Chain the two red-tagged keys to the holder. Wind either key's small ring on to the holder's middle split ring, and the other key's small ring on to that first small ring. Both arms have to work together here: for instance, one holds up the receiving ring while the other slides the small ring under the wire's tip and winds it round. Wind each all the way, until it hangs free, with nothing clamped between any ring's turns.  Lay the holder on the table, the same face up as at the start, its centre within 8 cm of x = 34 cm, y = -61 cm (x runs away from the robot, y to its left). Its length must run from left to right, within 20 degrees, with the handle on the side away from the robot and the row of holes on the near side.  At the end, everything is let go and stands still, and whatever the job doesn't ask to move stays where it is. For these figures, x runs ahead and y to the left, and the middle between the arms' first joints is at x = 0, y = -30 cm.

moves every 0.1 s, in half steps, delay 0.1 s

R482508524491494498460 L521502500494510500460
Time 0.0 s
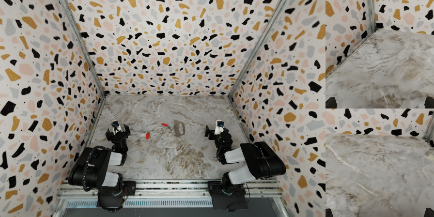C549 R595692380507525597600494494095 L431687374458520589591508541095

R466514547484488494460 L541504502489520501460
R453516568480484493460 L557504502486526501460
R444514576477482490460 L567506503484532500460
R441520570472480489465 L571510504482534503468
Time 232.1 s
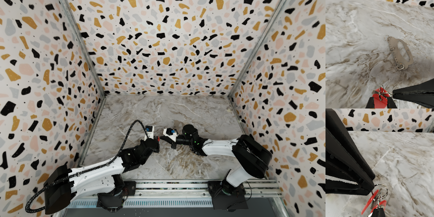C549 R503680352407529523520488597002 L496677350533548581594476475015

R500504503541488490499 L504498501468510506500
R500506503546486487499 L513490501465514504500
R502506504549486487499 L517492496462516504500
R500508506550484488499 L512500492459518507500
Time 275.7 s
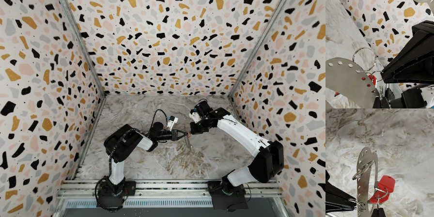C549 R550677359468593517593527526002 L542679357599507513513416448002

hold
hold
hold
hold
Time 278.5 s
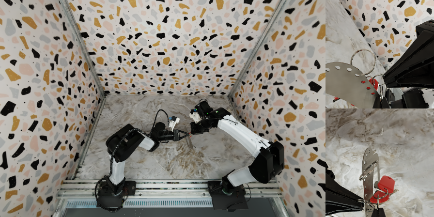C549 R551677359469593517593526526002 L544679357599507513513416448002

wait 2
L501498499491498498499
L501496499484496497499
L503496500478494494499
L503494500477492493499
L500494500483494493499
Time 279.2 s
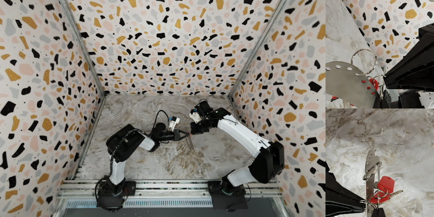C549 R551677359469593517593526526002 L545679357599508514513412454002

L497494500491496495499
L496494502497496495499
L494496500
L496496499
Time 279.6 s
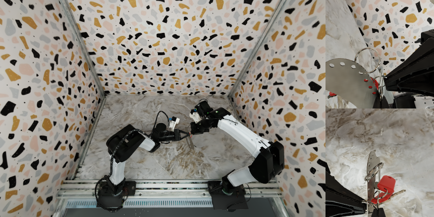C549 R551677359469594517593526525002 L546679357599507515513409461002

L496496499
L496500499
L497504497
L497504497
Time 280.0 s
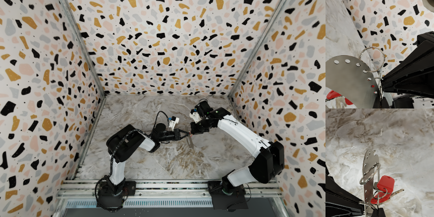C549 R551677359469594518593526525002 L545678358598505517512409460002

L498504496
L500504497
L500504497
L499504499
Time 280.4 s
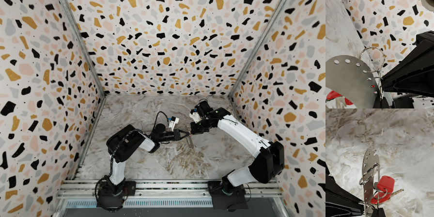C549 R551677359469593517593526526002 L545678357598505517512409460002

L499504499
L500504500
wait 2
L500504500
L501504501
L501506501
L503504503
L504500504
L504498504
L504496504
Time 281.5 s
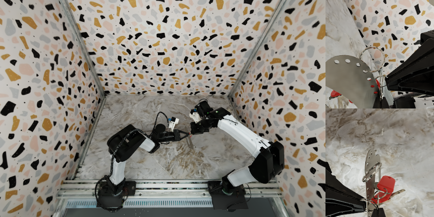C549 R550677359469593517593526526002 L545680357598506517512409460002

L506496502
L504496504
L504496504
L504496504
L503496503
L503496503
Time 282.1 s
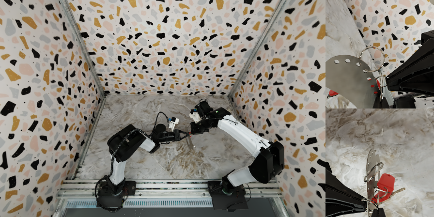C549 R551677359469593517593526526002 L545680357598506517512409460002

L501496501
L501496501
L501496501
L501496501
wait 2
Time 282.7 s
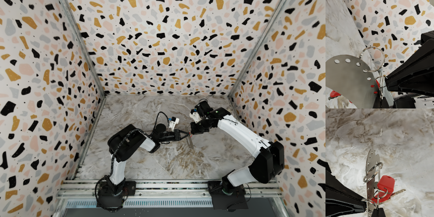C549 R551677359470594518593526525002 L546680358598506517512409460002

hold
L499500501501500501499
L499504501504502504499
L497506503506502505499
L496510504507500504499
L493512507506500505499
L493514507507500507499
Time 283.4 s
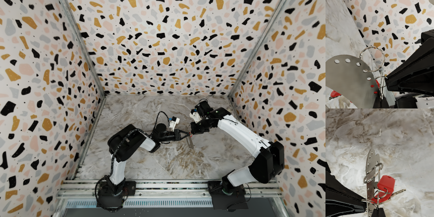C549 R551677359470594518593525525002 L546680358598506516513410458002

L493516507507500507499
L493520507507500507499
L492522509506500508499
L491524510506498508499
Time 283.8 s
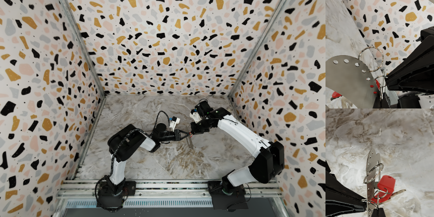C549 R551677359470594518593525525002 L546680358599507515513412454002

L492522509502498507499
L492522509499498507499
L492522509498498506499
L492522509498498506499
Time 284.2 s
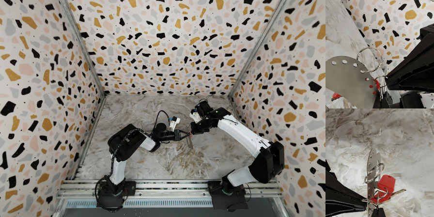C549 R551677359470594518593525525002 L546680358599507514513413452002

L492522509498498506499
L491522508498496506499
L492522506498496506499
L493522507495496506499
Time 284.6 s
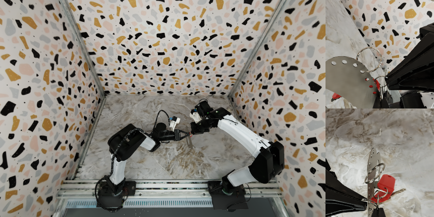C549 R551677359470594518593525525002 L546680358599507513513414451002

L493522507495496506499
L493522505495496506499
L493520505495496506499
L495520503495496506499
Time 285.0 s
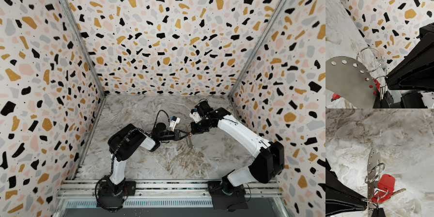C549 R551677359470594518593526525002 L546680358599507514513414450002

L495520503493496505499
L493522505494492513499
L493526505496490520499
L492528506497486527499
L491528508496482531499
L491530510497488519499
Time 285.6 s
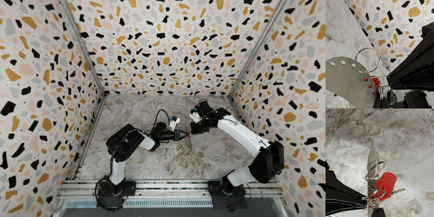C549 R551677359469594517593526525002 L545681358598512515518416449002

L492530509498496506499
L492532509498502496499
L489534509498508490499
L491534508495504493499
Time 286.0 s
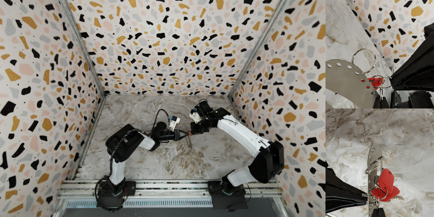C549 R551677359469594517593526525002 L545681359598510515517418445002

L489532506492500501499
L489530506486496507499
L489530506485494508499
L491532508485494508499
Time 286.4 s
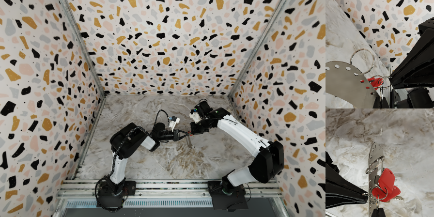C549 R551677359469594517593526525002 L545681359599505512511419442002

L491532508485494508499
L491530508485494508499
L491530508485494508499
L492526509498496514499
R501498501499500499499 L491520510513498522499
R501498501496498499499 L491516513526498528499
R501496501494498498499 L491512516533496532499
R500498500491498498499 L493508517537496530499
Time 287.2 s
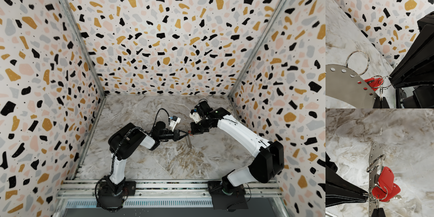C549 R551677359470594517593526525002 L545681359599509511514426434002

R500502500491498498499 L493508517540496530499
R500504500489496498499 L493506517543494530499
R500504500489496498499 L493500520546492530499
R500504500487494499499 L493498520548490527499
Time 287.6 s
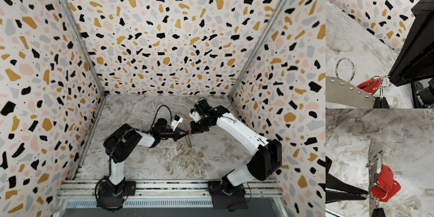C549 R551676359471595513594525525002 L545680360598519511520446418002

R500506497486494498499 L494500516550492525499
R502508494484494497499 L497500513551492524499
R504510493483496495499 L497498513552492522499
R504508493484496497499 L498496511554492521499
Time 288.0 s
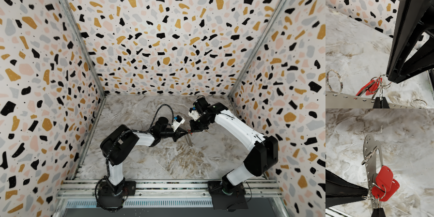C549 R550676360472596509594525525002 L544681360596524515523469408002

R504506493483496498499 L497492513555494519499
R504506490481494497499 L498492511555498519499
R504508490480494498499 L496490510555500516499
R504508490479494497499 L498490509552504517499
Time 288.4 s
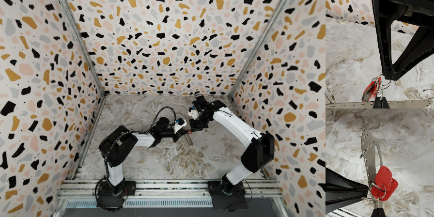C549 R550675361473596505594525525002 L544680361594526520522493403002

R503508487479494497499 L499490507553506515499
R505508486479494497499 L499488504553506515499
R505508486479494497499 L500486503553508515499
R503508484482496500499 L500486503539504510499
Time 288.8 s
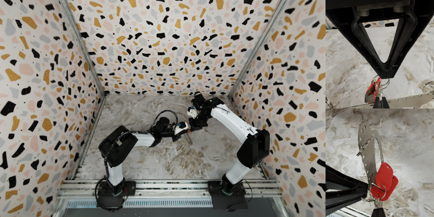C549 R550675361475597499594524525002 L544680362594527521517518403002

R503508484484496500499 L500488503525500508499
R503508484487498499499 L500488500513498503499
R503508484489498501499 L500488500507496504499
R503508484489498501499 L500488500504496501499
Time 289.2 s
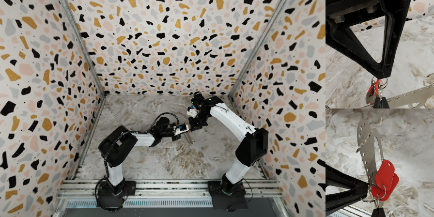C549 R550675362475597497593525526002 L544680362594527522513531406002

R502508486489498501499 L500488500
R503508487490498499499 L500488500
R502506489493498499499 L500486500
R504504490 L501484501
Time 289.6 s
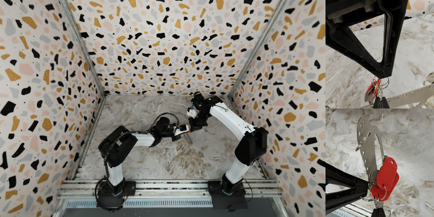C549 R550676361474596494593526525002 L544681362593528522512531406002

R504502490 L501482501
R502502491 L501482501
R504502493 L500482503503494500499
R502502494 L500482503503494500499
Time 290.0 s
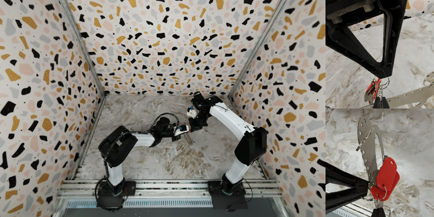C549 R550676361474596493593526526002 L544681362593529521512531406002

R502502494 L499482504501494499499
R501502496 L499482504501494499499
R501502496 L500482506503494497499
R501502496 L500482506503494497499
R501502496496500499499 L500478506517498502499
R501502496494500498499 L499476504530502505499
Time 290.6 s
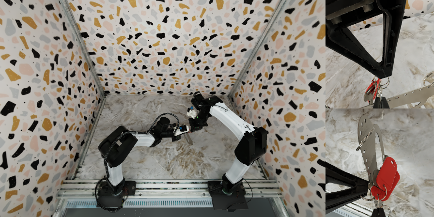C549 R551676360475596493593526526002 L544681361593529521512532406002

R500502497491498498499 L500474503540504509499
R500500500491498498499 L500470503546506509499
R500496503493498496499 L500466506550506510499
R500494506494498498499 L502460507554508508499
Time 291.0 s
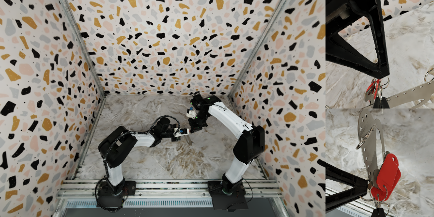C549 R550677359476596488593527525002 L544682361593530520505546411002

R502494507494498498499 L503460505554508508499
R502496507 L503460505554508508499
R502496507496498499499 L503460505554508508499
R501496508496498496499 L504460504557508508499
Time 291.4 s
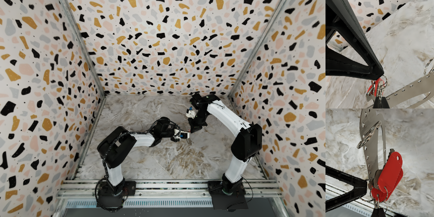C549 R550676359477596484593527525002 L544681361593531520495564424002

R502496510 L504460504543504503499
R503500508 L504462504530500500499
R503500508 L504464504518498497499
R503500508 L504464504514496496499
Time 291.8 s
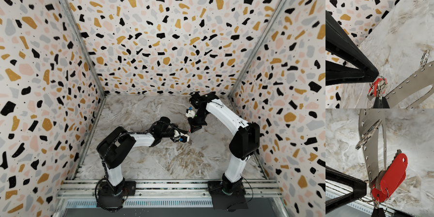C549 R550676359477596481593527524002 L544681360593531521489576435002

R503500508 L504464504511494496499
R503500508 L504464504510494495499
R502500507 L503466505508496494499
R502502510 L504472504505498494499
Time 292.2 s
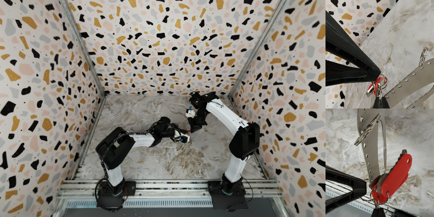C549 R550675359477595481593527525002 L544680361592532523489578438002

R503506508 L506474500504500493499
R503506508 L506476500504502493499
R505506507 L504476501504502493499
R505506507 L506476500504502493499
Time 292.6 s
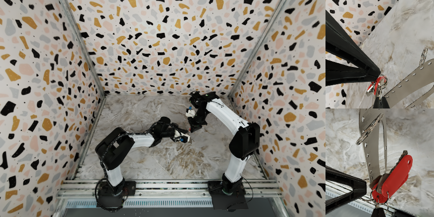C549 R550675359477595481593527525002 L544679361592532525490578438002

R503506505 L507476498504502493499
R503506505 L506478500504502493499
R503506505 L504478501504502493499
R503506505 L504480501502502494499
R503506505 L506480500502502494499
R503506505 L505482497502502494499
R502506504 L504484498504502496499
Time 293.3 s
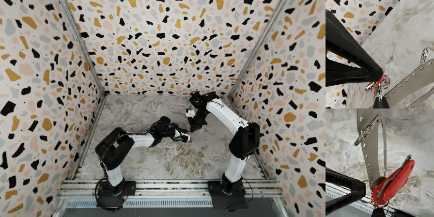C549 R550675359477596481593527525002 L544679362592531525491578438002

R502504504 L503484500504502496499
R502504504 L501484501504502496499
R502504504 L503486500504502496499
R502504504 L503486500504502496499
R502504504 L503486500
R502504504 L503488500
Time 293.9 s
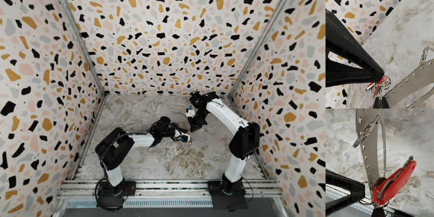C549 R550675360477596482593527525002 L544678362592531525491578438002

R501504501 L504490498
L501492499
R503502497 L501494499
R501502496 L501494499
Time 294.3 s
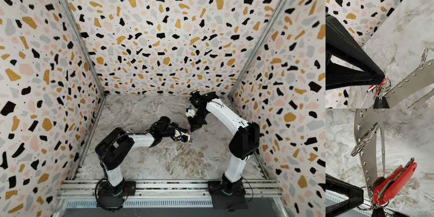C549 R550675360478596483593526525002 L544678362592530525491578439002

R501502496 L501494499
R501502496 L501494499
R501502496 L501494499
R501502496 L501494499
R501502496 L500496500
R501502496 L500496500
R501502496 L501496499
L500496500
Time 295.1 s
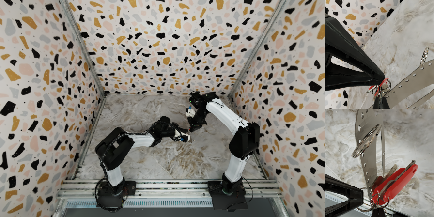C549 R550676360478596483593526525002 L544678361592530525491578438002

L501496501
L500494503
L501494501
L500494503
L500494503
L500494503
L501494501
L501494501
R501498499 L497502503
R501496496 L496508504
R501496496500500500514 L496508504
R501496496500500500512 L497508503
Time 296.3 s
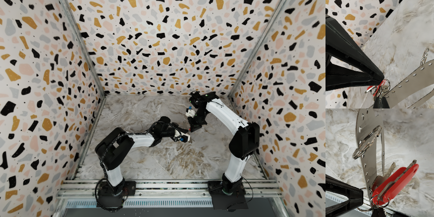C549 R550676360478596482593526525003 L544678361592530524491578438002

R500496497500500500509 L496510502
R493496496 L496512502
R489492504503498505500 L494524498496500504499
R487492512507500507500 L495550490489502512499
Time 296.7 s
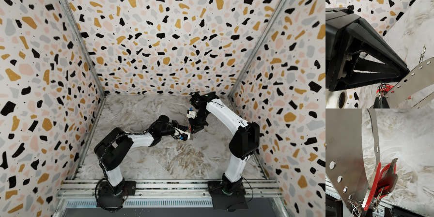C549 R552676358480596478594525524013 L544671364594521528498583445002

R490486515507500507500 L496560486484502515499
R492480515507500507500 L496560486484502515499
R492480515516502509500 L495560488471498512499
R494480513526504510500 L496560486456496507499
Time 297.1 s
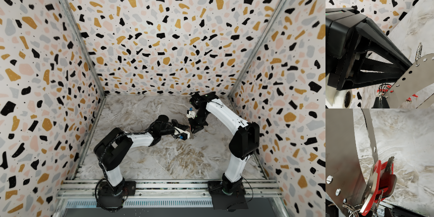C549 R552676358480596478594525524013 L544671364594521528498583444002

R498482511535506512500 L496558486445492502499
R501480511540510512500 L496554486439490499499
R504476514543512512500 L495554488436490497499
R503478518545514510500 L492554491433488497499
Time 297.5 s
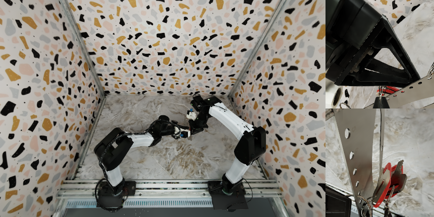C549 R551677356474596488592528526013 L544672363594522527503572431002

R506480521543514509500 L492556491433488497499
R507482525544516507500 L491556492433486497499
R507480528544516507500 L491556492433486497499
R507480528547516507500 L492558491433486497499
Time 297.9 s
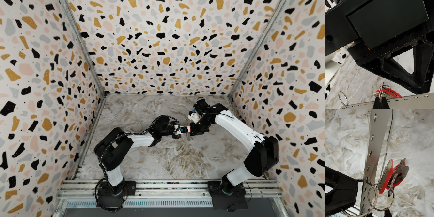C549 R551677354469595505592529527013 L545672363594522527513550414002

R506478529547516507500 L491558489433486497499
R506476532547518510500 L491558489433486497499
R506474535547518510500 L491558489433486497499
R505474537547520510500 L491556489435486495499
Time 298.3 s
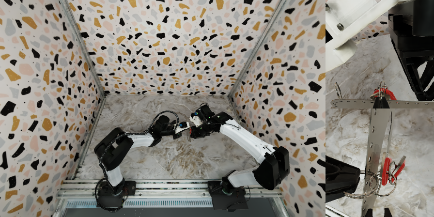C549 R551678353466592518592528528013 L545672363594522526519529406002

R505472537549520511500 L491556489435486495499
R505470537549520511500 L491554489435486495499
R505466539550520513500 L492552491436486497499
R504464541550520513500 L492550491437486495499
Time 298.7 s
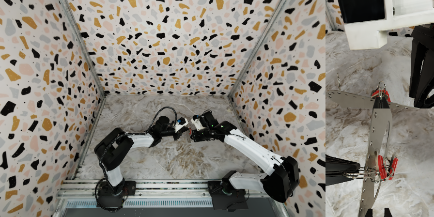C549 R551680352464587532592527528013 L545673362594523526526502404002

R504462541552522514500 L492550491437486495499
R504462541552522514500 L492550491437484495499
R504458541553522515500 L492550491437484495499
R504454544552524517500 L492548491437484495499
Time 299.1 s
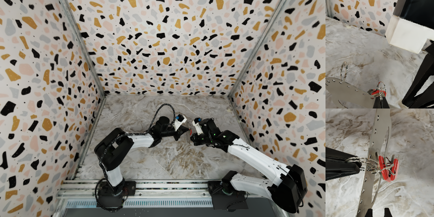C549 R551681351463580546592526530013 L545673362594523525531476408002

R504452544554524518500 L490546494437484495499
R504450544554524518500 L491546495439484497499
R505448542554524518500 L490546494439484497499
R505444542554524521500 L490544494440484495499
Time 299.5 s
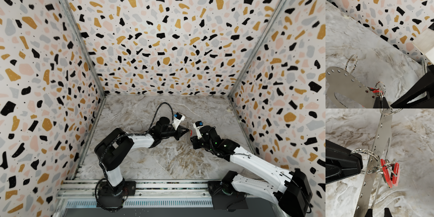C549 R550683351462571559592524531013 L545674361594523525533452419002

R508442542555526522500 L490544494439484497499
R507440541554526524500 L490544494440482495499
R507438541554526524500 L493542493440482495499
R507434541554526526500 L491540492440482495499
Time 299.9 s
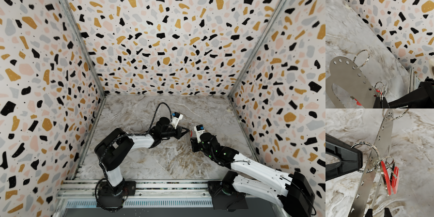C549 R550685352462559571592521532013 L545674360594523525534431436002

R509432538545524524500 L490538496455486500499
R511428536537522522500 L487538499469488502499
R509424535531520519500 L487538499481492507499
R510432531527518518500 L487538499486494507499
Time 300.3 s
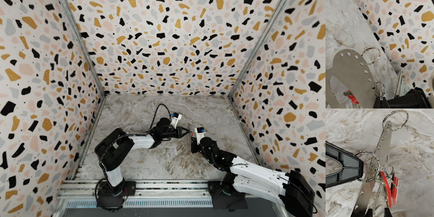C549 R550685353463549578593521531013 L546674360594523524533419451002

R510440525522516517500 L487538499489494509499
R511444523519514514500 L487538502492494509499
R510452519516512512500 L489534501492494509499
R508466515512510508500 L492528501495496506499
